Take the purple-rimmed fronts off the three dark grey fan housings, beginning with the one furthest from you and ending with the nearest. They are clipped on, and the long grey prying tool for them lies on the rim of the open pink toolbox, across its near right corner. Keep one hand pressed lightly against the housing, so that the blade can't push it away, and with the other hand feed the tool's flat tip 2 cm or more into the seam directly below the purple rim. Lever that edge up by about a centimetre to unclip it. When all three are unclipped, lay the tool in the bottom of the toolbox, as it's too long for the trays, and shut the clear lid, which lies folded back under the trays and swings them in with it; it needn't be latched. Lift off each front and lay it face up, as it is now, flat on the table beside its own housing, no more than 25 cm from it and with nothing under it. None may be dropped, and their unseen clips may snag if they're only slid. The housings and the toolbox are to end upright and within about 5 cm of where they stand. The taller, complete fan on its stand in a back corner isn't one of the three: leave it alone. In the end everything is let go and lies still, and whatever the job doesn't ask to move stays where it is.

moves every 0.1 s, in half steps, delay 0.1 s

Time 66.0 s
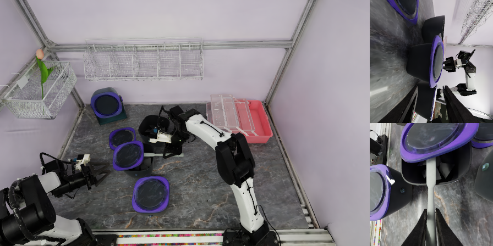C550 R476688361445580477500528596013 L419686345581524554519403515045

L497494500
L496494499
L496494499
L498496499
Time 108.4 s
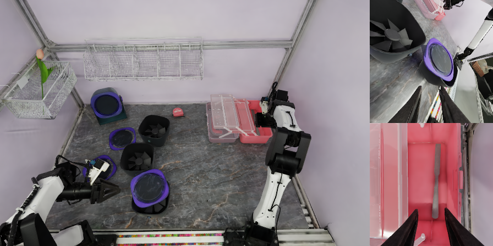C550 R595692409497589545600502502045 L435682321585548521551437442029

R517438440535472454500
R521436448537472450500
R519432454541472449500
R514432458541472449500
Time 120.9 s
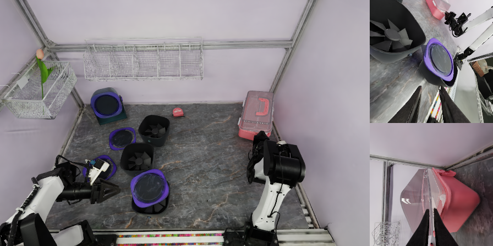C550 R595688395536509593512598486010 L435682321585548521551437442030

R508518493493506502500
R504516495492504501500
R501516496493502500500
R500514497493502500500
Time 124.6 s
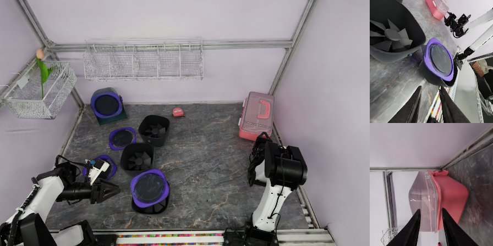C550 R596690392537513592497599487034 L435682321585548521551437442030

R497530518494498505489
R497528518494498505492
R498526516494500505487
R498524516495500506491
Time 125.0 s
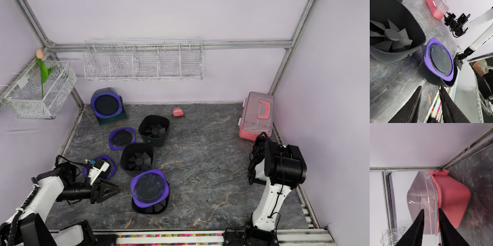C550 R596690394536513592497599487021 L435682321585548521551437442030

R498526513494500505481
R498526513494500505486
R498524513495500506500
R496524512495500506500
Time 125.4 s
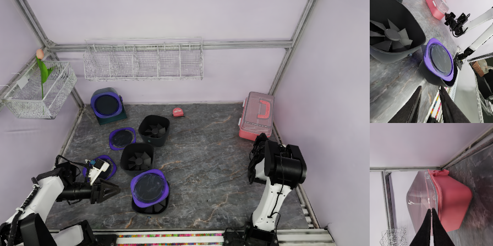C550 R596690395536513592497599487000 L435682321585548521551437442030

R497526510494500505500
R497522508495498504500
R496514505
R495514504
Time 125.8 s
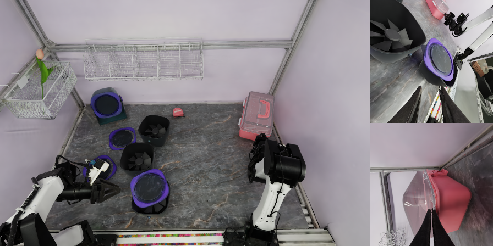C550 R596691396536514592495599486000 L435682321585548521551437442030

R494514501
R496514499
R497514498
R497512498
R497512498
R497512498
R497512498
R497512498
R497512498
R497512498
R497512498
R497512498
R497512498
R497512498
R495510494499500502500
R494508488503498500500
R492508484
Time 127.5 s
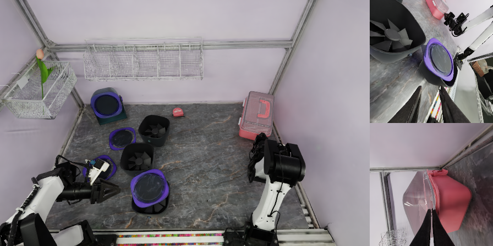C550 R596691396536514592495599487000 L435682321585548521551437442030

R491506478506498499500
R496508482504500498532
R501506488504502498532
R510460503519504494521
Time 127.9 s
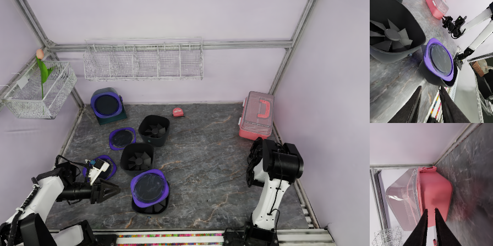C550 R593700393532522592493598479021 L435682321585548521551437442030

R516428509529506492500
R518422516530506490500
R522422521530508490500
R522422521530508490500
R524422525530508490500
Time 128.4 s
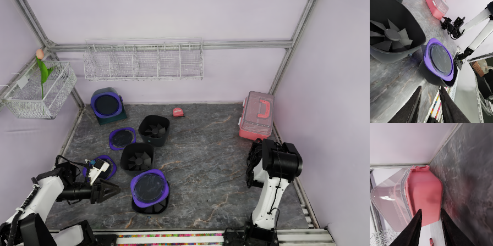C550 R593703392531525592493597476031 L435682321585548521551437442030

R524422528530506490500
R524422528530506490500
R523422522530508490500
R522422517529508492500
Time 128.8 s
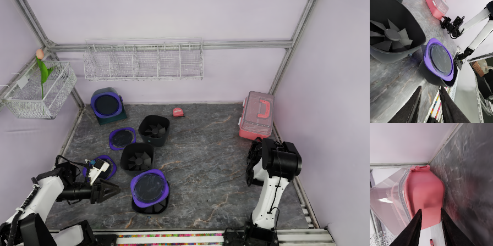C550 R593703394531524592493597477031 L435682321585548521551437442030

R524422515529508492492
R522420517530508490492
R524418518532508491489
R522420517530508490493
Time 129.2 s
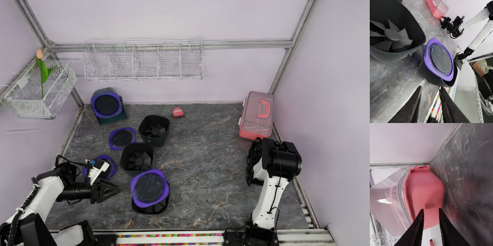C550 R593703395531524592493597477022 L435682321585548521551437442030

R519430512526506492489
R514442508522506494492
R512452504518504493492
R509460504514504495500
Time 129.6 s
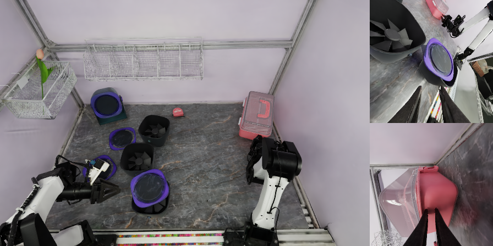C550 R594698397533517593494598484008 L435682321585548521551437442030

R508468503511502496500
R506476502507502498500
R503480502507500498500
R503480502507500498500
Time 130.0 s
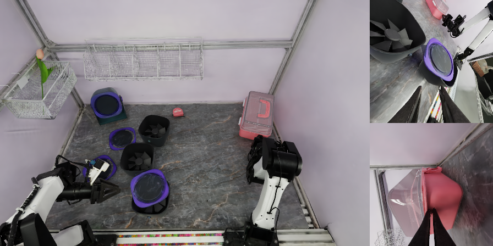C550 R595696397534515593495599486002 L435682321585548521551437442030

R500480503507500498500
R499480504507500498500
R499482504507500498500
R498484503506500499500
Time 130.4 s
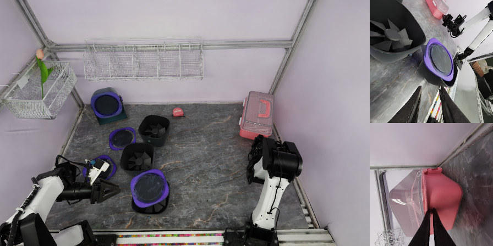C550 R595696397534515593495599486002 L435682321585548521551437442030

R498486503
R498488503
R498490503
R498494503
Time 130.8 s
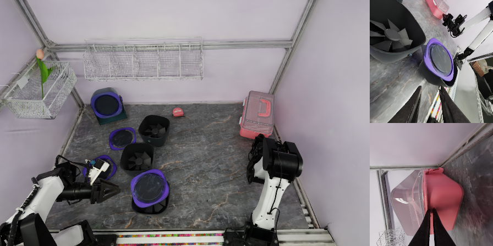C550 R596695397535513593496599487002 L435682321585548521551437442030

R499496502
R499496502
hold
hold
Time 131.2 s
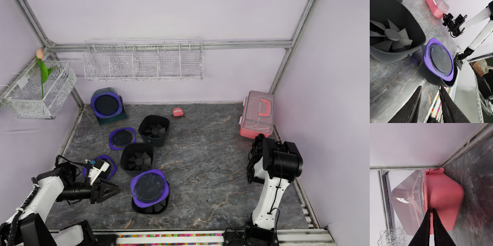C550 R596694397535512593496599488002 L435682321585548521551437442030

hold
R500504500
R500508500497500500500
R500512500496500502500
R500518500493500502500
R500520500492500504500
R500526500489500504500
R494524485482498501500
R490524470476496499500
R485514461470492493500
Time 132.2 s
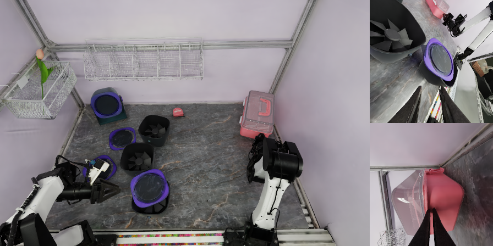C550 R596693397535513593496599488002 L435682321585548521551437442030

R482516454465490486500
R480538460449482481500
R482574461431478478500
R484588465422474477500
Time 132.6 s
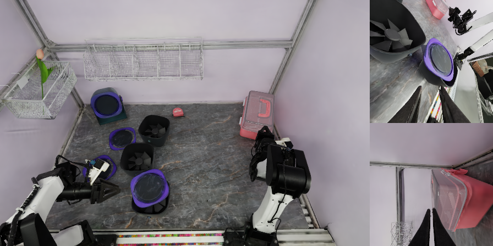C550 R595676395534504594507600493002 L435682321585548521551437442030

R483588470419470474500
R481586478419468474500
R482584484420466473500
R482586487419466474500
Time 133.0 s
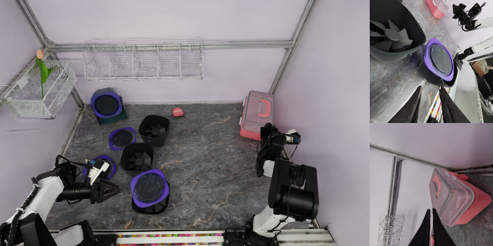C550 R595668394527513595526594479002 L435682321585548521551437442030

R482590487418466476500
R482592491418468476500
R480590493421468475500
R481598498421468475500
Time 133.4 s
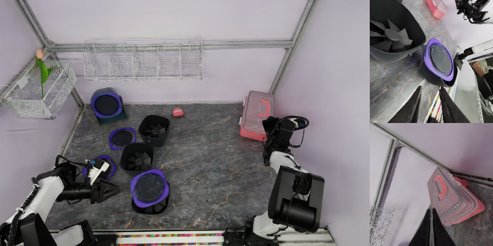C550 R596661397521525594546582468002 L435682321585548521551437442030

R482602501421468475500
R481614506420468477500
R480630510418468479500
R478642509418468479500
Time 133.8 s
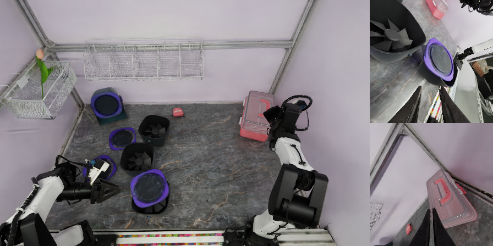C550 R597654403518536592565566462002 L435682321585548521551437442030

R473640512418466479500
R470636513420466477500
R472632511422468477500
R476636509424468475500
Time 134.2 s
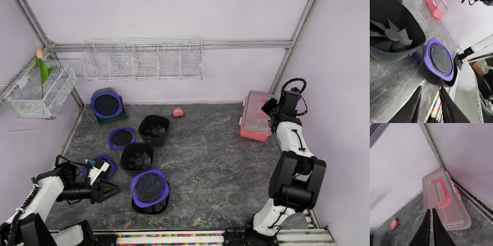C550 R597655411515549586579546460002 L435682321585548521551437442030

R480640507421470475500
R482638491429478484500
R481640486431480485500
R481640478434480488500
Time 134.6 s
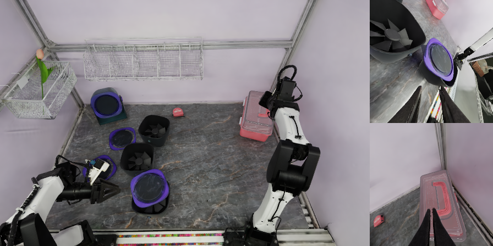C550 R596656419515559580589527463002 L435682321585548521551437442030

R484632488436480489500
R483630480441484495500
R480630473442486497500
R480630470444488498500
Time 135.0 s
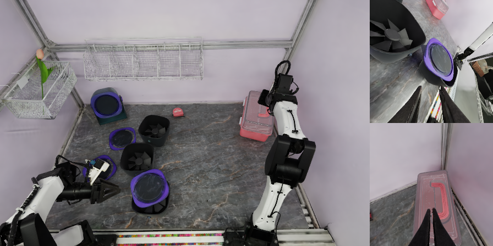C550 R597658423517564575593514467002 L435682321585548521551437442030

R481626476445488496500
R480626480445486496500
R480626477444486498500
R480626473446488499500
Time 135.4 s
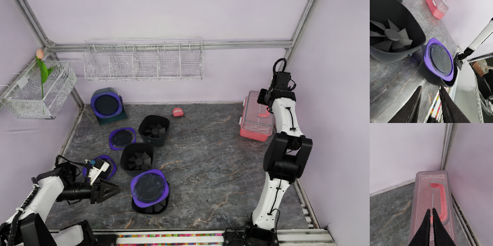C550 R597659425518567572595506470002 L435682321585548521551437442030

R481626466448490503500
R477624460451492505500
R477622460454494508500
R479618462456496509500
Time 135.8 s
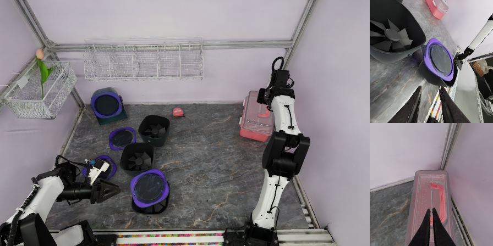C550 R598660426519569569596501472002 L435682321585548521551437442030

R478618463457496510500
R478616463457496510500
R479608464460496510500
R482586464466498509500
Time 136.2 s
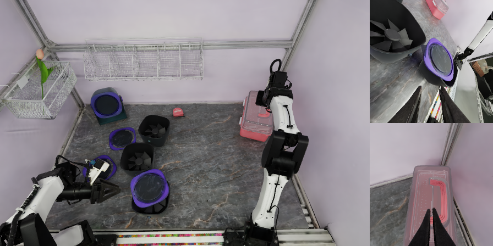C550 R597666426518574565596500473002 L435682321585548521551437442030

R488552466475498506500
R493526472485500504500
R494512481490500503500
R496508485493500502500
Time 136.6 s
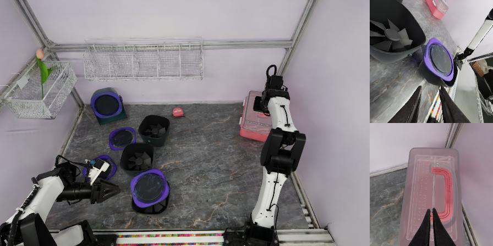C550 R595674423516581557596500474002 L435682321585548521551437442030

R497504490
R499500494
hold
R502496501
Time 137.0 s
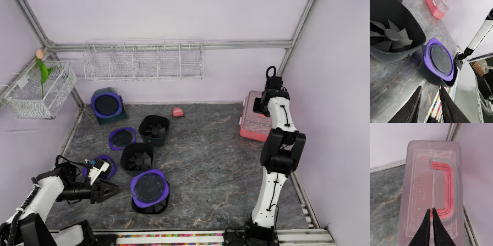C550 R595676421515583554596500474002 L435682321585548521551437442030

R502492501
R502492501
R500492503
R500492503
R500492503
R500492503
R500492503
R500492503
R500492503
R506494505
R511498506
R514500508
R518502509
R522504511
R520506513
R525510514
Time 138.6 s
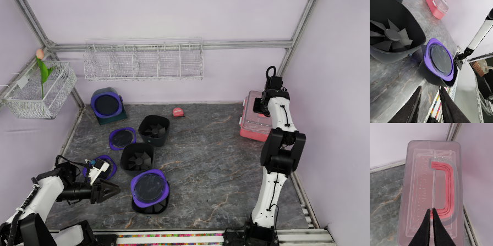C550 R595675421515582555597499474002 L435682321585548521551437442030

R528518513
R525524514
R523532512
R519534512
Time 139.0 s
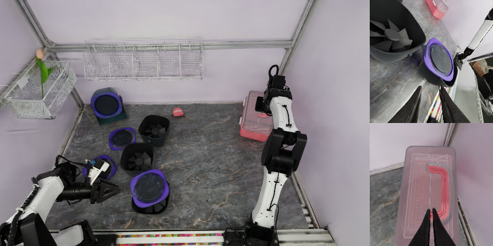C550 R597674422516581556596499474002 L435682321585548521551437442030

R514534511
R513532510
R513536510
R512542507
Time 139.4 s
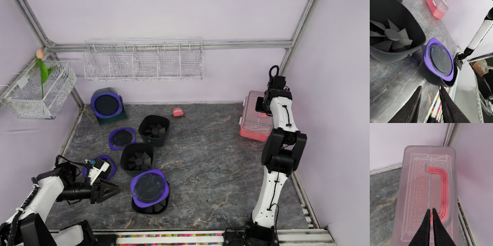C550 R598675423516581556596499474002 L435682321585548521551437442030

R512546504
R510552500493500502500
R510552500493500502500
R510552500493500502500
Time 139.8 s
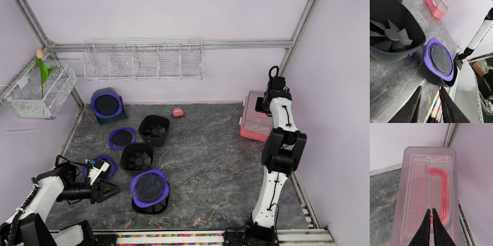C550 R598676423516581557597499474002 L435682321585548521551437442030

R512548501
R512548501
R512550501
R510552500
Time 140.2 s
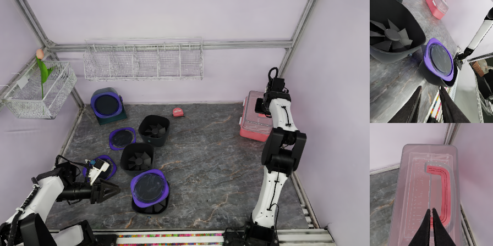C550 R598678423516581557597499474002 L435682321585548521551437442030

R510552500
R510552497493500502500
R509556494493500502500
R507560490490500503500
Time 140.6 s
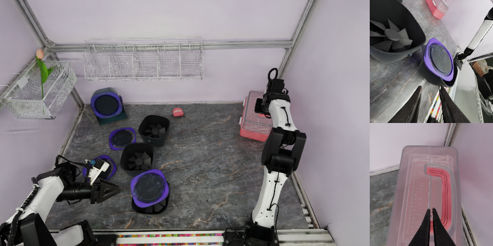C550 R599678425517579559597499474002 L435682321585548521551437442030

R506560485488500503500
R506560482484500505500
R500500500500500500500
hold
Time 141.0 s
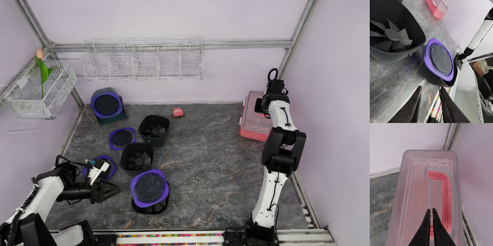C550 R599678426517577561597499474002 L435682321585548521551437442030

hold
R506502499
R509508492486502505496
R512516484474504508500
R513524482467504510500
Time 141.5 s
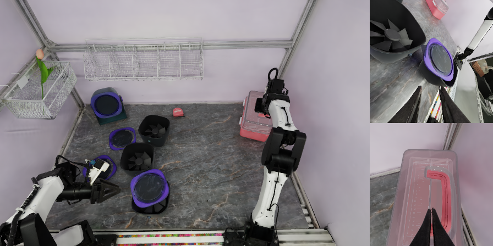C550 R599675427517578560597499474000 L435682321585548521551437442030

R512552474462506511500
R509578464463504512500
R505584466470504510500
R503572472480502507500
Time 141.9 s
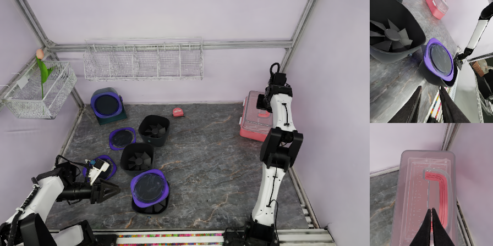C550 R600676426516583553596499473000 L435682321585548521551437442030

R502562481486502505500
R499550482489502504500
R495530484
R491530476493502502500
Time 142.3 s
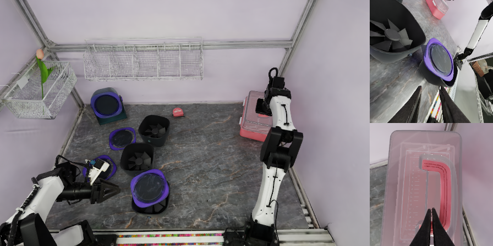C550 R600681424515586549596499473000 L435682321585548521551437442030

R487532470492502504500
R488532466489504504500
R485532464489502504500
R482534461486502505500
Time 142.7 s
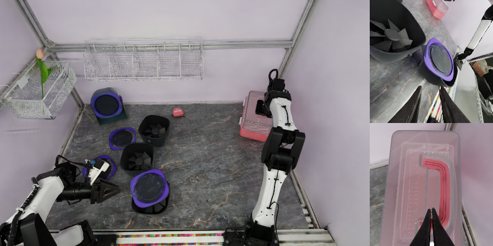C550 R600681422515584551596499473000 L435682321585548521551437442030

R477534458486502505500
R474536455484502505500
R472536454484502505500
R471538456482500507500
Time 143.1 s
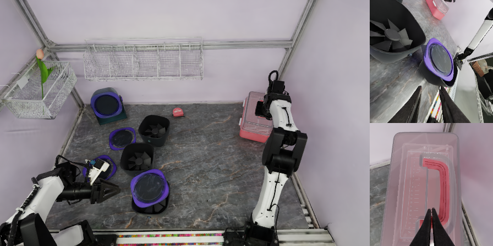C550 R599681420516583553596500472000 L435682321585548521551437442030

R473538457482500507500
R474540458482500507500
R473540457481500506500
R471542456481500506500
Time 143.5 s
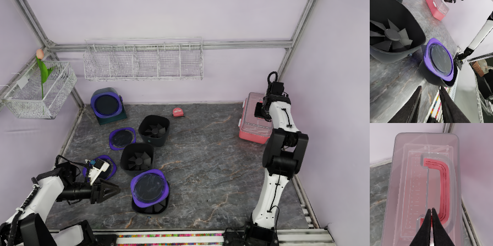C550 R597681418516583553596499472000 L435682321585548521551437442030

R473542457481500506500
R475542461481500506500
R476542465480500507500
R480544467480500507500
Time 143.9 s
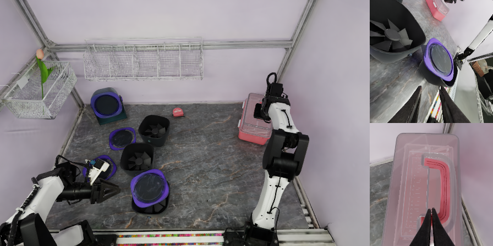C550 R596680416517583554596499472000 L435682321585548521551437442030

R480544467480500507500
R480544467480500507500
R480544467480500507500
R478542469480500507500
R482540471482500507500
R482540471482498507500
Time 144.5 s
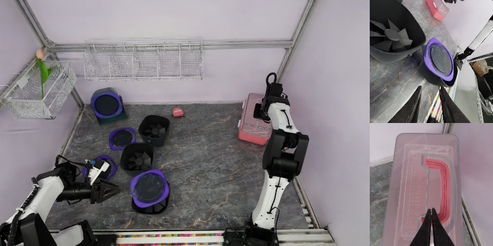C550 R596680416517583553596499471000 L435682321585548521551437442030

R483540472482498507500
R485540474482498507500
R486538475482498507500
R486538475482498507500
